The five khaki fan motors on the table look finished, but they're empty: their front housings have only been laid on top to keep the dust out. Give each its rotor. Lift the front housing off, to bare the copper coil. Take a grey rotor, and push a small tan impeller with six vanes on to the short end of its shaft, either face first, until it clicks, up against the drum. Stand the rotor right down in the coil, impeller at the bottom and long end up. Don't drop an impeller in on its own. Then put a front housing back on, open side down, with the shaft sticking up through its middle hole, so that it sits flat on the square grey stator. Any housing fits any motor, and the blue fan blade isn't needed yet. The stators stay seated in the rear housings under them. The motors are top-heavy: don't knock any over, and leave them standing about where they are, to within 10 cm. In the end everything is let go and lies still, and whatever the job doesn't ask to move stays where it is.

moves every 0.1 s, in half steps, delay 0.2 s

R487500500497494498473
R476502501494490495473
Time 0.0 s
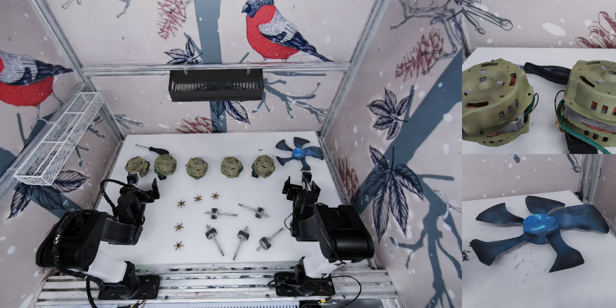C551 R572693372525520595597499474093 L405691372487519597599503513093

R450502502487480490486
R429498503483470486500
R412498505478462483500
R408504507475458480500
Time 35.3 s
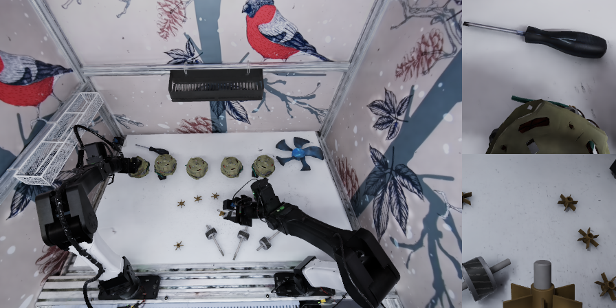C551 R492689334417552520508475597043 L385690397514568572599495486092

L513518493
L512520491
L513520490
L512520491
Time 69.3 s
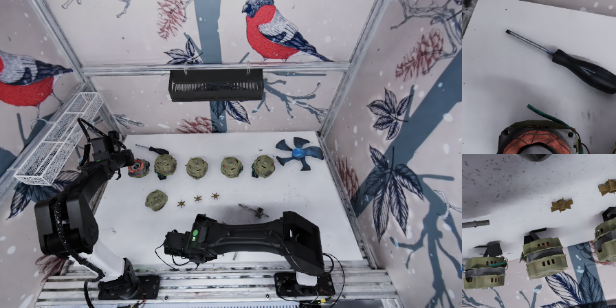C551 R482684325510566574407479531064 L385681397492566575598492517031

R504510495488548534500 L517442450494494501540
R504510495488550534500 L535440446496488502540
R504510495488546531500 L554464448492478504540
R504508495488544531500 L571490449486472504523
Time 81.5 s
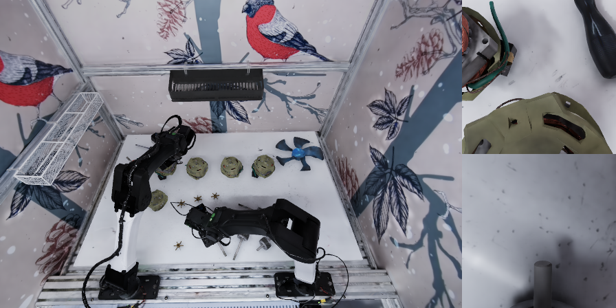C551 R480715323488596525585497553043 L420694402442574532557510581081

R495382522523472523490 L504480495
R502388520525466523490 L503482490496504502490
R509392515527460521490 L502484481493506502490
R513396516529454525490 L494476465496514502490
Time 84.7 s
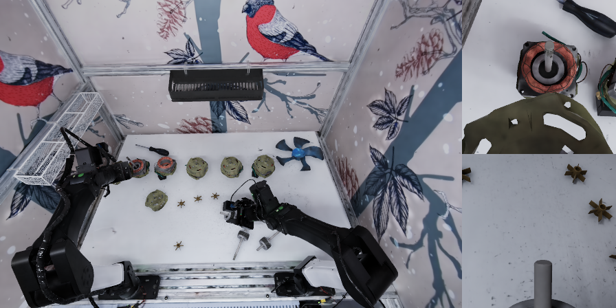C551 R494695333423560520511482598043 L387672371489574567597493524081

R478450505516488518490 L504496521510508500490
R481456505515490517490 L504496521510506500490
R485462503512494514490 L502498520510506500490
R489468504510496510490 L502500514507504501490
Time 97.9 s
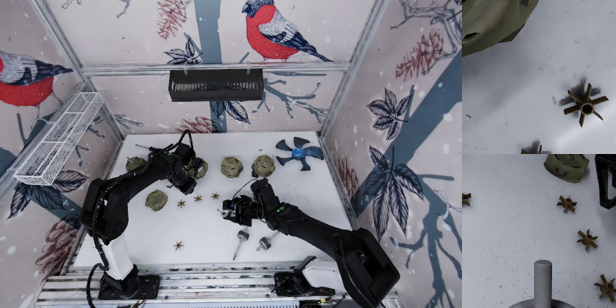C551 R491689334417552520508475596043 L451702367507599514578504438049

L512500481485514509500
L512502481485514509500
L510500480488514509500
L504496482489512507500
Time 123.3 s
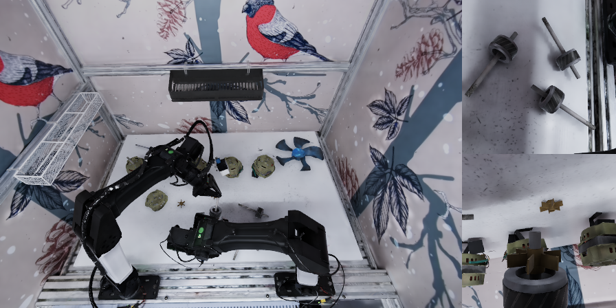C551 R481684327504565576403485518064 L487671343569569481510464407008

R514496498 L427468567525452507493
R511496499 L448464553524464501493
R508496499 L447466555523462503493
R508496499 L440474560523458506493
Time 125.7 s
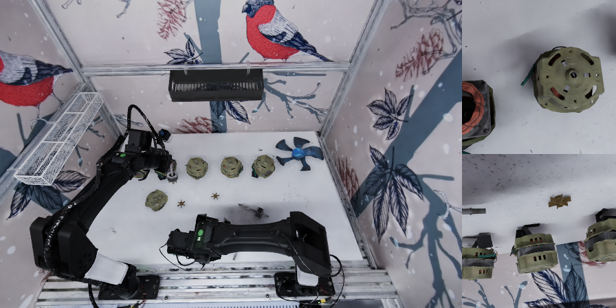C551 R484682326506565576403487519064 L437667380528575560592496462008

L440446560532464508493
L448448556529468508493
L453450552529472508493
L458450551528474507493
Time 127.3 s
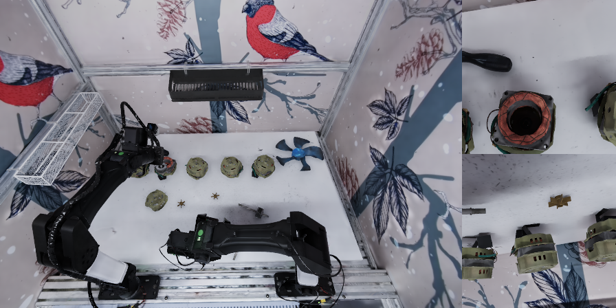C551 R484682326506565576403487519064 L424665389506570571599505487008

L492472517514494501493
L498482509508498499493
L502492501
L504498498
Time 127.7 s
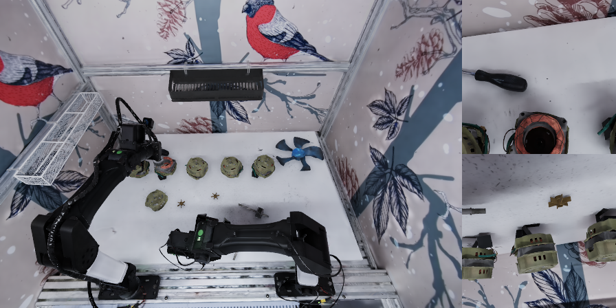C551 R484682326506565576403487519064 L422660392502564577599508492008

L502500497
L502502497
L502500497
L502500497
L502502497
L502502497
L502502497
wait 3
L504502521
L505504542
L507504543
L506510551
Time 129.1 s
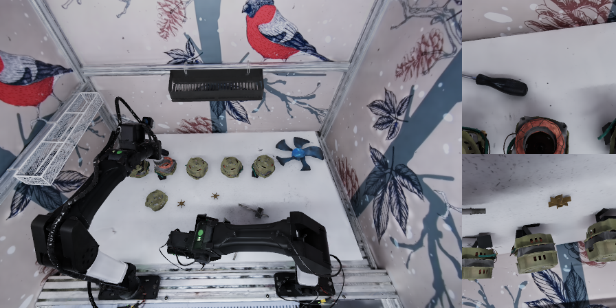C551 R484682326506565576403487519064 L422659393502563578599507492008

L506516548
L503514551
L504512547
L501516534
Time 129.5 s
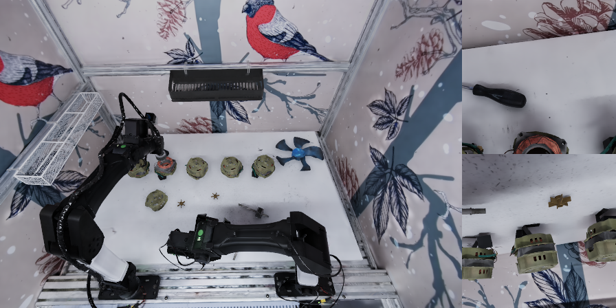C551 R484682326506565576403487519064 L423660400502563578599507492008

L499520524
L498524519
L498526516
L499536514
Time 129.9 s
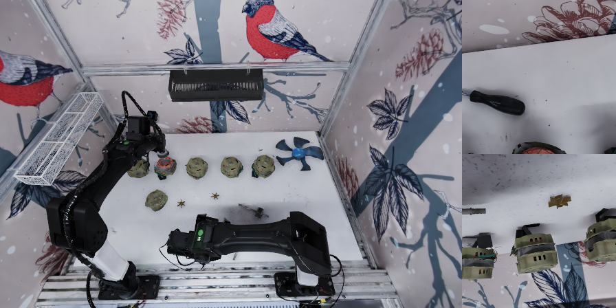C551 R484682326506565576403487519064 L424660403502562578599507492008

L499546512
L498546509493500502493
L498542509493500502493
L498536509493500502493
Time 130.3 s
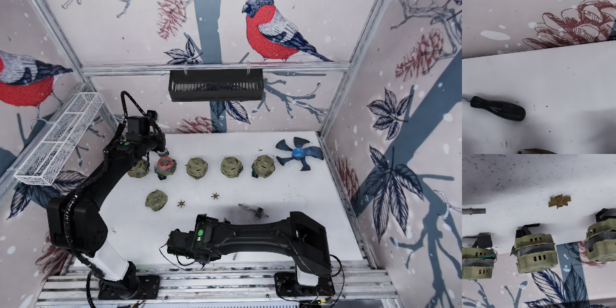C551 R484682326506565576403487519064 L423660404502561579599507492008

L498534509493500502493
L498534506493500502493
L498534506493500502493
L498530506
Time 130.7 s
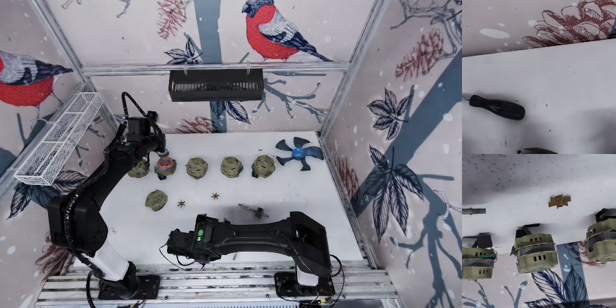C551 R484682326506565576403487519064 L423661404502561579599507492008

L499520502
L499506502
hold
hold
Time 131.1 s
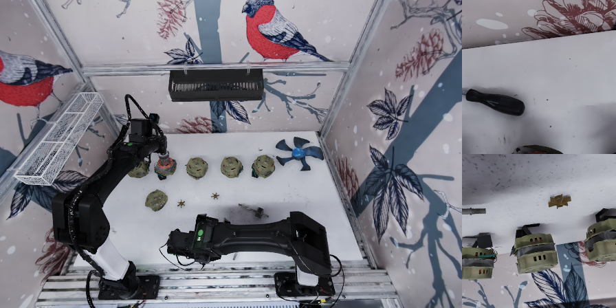C551 R484682326506565576403487519064 L423666405502564577599507492008

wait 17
L500502500
L500506500
L498512499
L498518499
L498522496
L499530494
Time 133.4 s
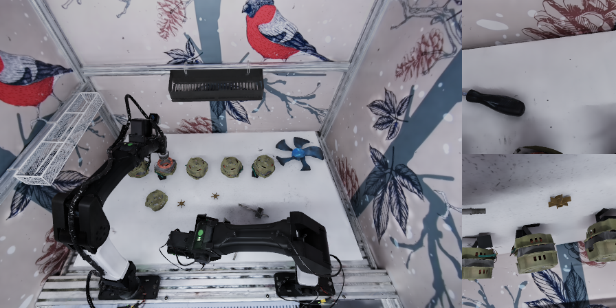C551 R484682326506565576403487519064 L423665405502563578599507492008

L499536492
L499530492
L498530493
L498530493
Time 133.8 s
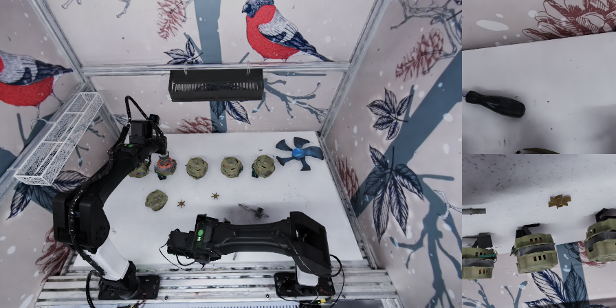C551 R484682326506565576403487519064 L423667405502563578599507492008

L498530493
L499532492
L499532492
L501530493
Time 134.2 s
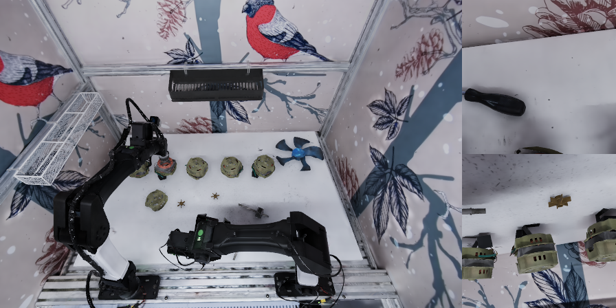C551 R484682326506565576403487519064 L423669405501562578599507492008

L499530492
L501530493
L501526493
L501522493
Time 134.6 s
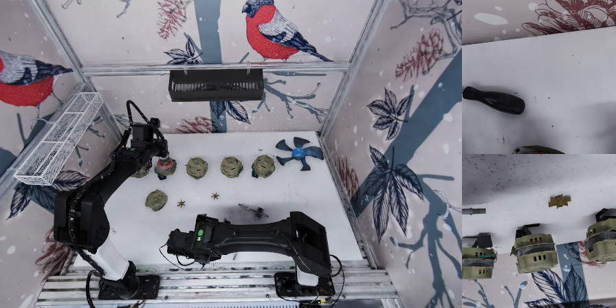C551 R484682326506565576403487519064 L423671405501562578599507492008

L501520493
L499522492
L499522492
L499518492
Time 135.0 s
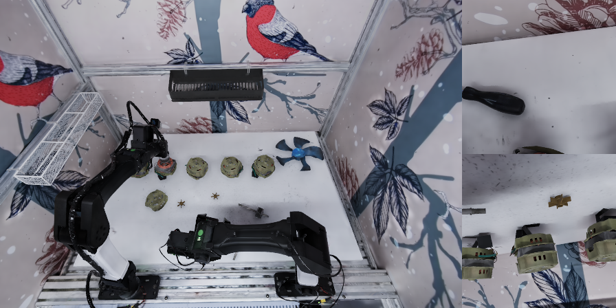C551 R484682326506565576403487519064 L423672405502562578599507492008

L501508496
hold
hold
hold
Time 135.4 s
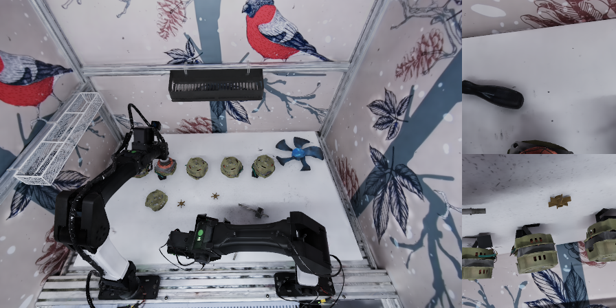C551 R484682326506565576403487519064 L422674404502563577599507492008

L500504500
L498508499
L498514499
L498516499
L498514499
L499512502
L499514502
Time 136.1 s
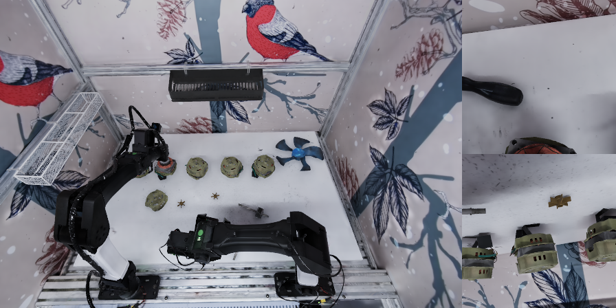C551 R484682326506565576403487519064 L422677404502564577599507492008

L499516502
L499518502
L499520502
L497522500
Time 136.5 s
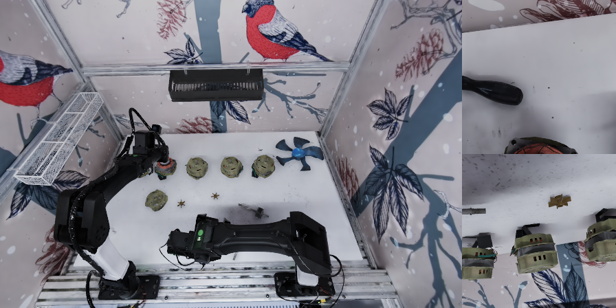C551 R484682326506565576403487519064 L422678404502563578599507492008

L498524499
L498524499
L500520500
L500516500
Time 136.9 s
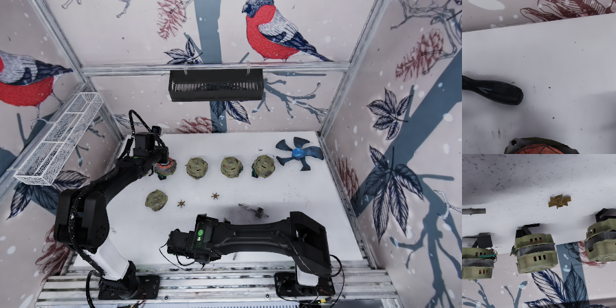C551 R484682326506565576403487519064 L422680404502562578599507492008

L500516500
L500516500
L500516500
L500514500
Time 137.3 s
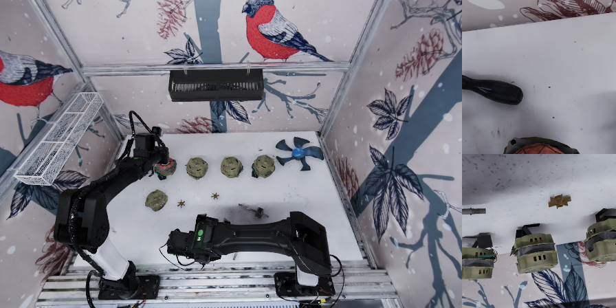C551 R484682326506565576403487519064 L422680404502562578599507492008

L500508500
hold
hold
hold
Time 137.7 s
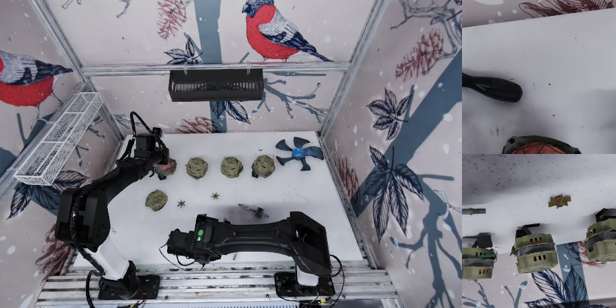C551 R484682326506565576403487519064 L422682404502563578599507492008

R507502501496504502500 L500500500500500500525
R516506500492506504500 L500502500500500500525
R531512496480512510500 L501502498500500500519
R546516493472516513500 L499508494
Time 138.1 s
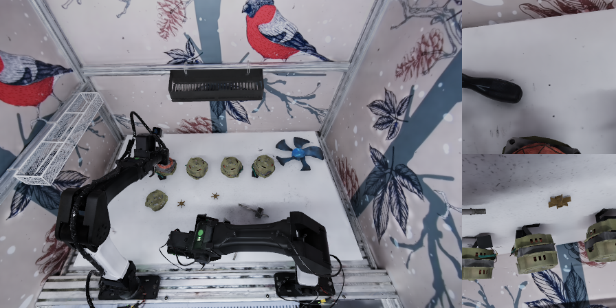C551 R484683326506565576403487520064 L422682404502562578599507492022

R559516490464520520500 L500504487494500501500
R565520485459522523500 L501496483494500501500
R566526478454522522500 L503476474494500501500
R563530476451522523500 L506456467
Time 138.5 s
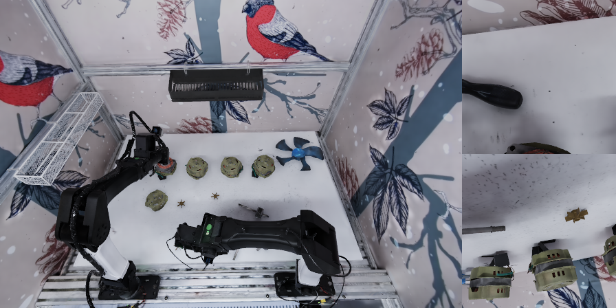C551 R490685325507574567406483528064 L422681405502561579599507492031

R559530473451522523500 L510442467496508502540
R559532473450522524500 L511436473498514503540
R556530471449522526500 L520454490496526505540
R553528468449520526500 L530478498492538507522
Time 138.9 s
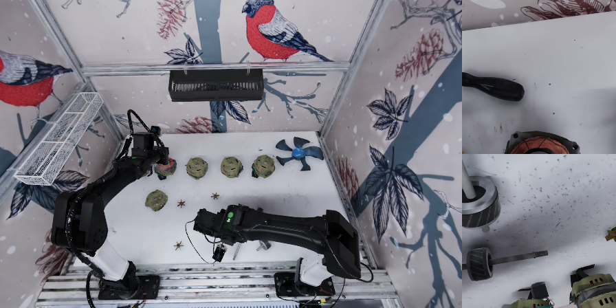C551 R501688323505587548412481544064 L422677402502562578599507491060

R552528467449518526500 L538496507488548509512
R551528464449516526500 L539512513485552509500
R550526463449514526500 L541528512484556510500
R547524463448514528500 L543534503481558511500
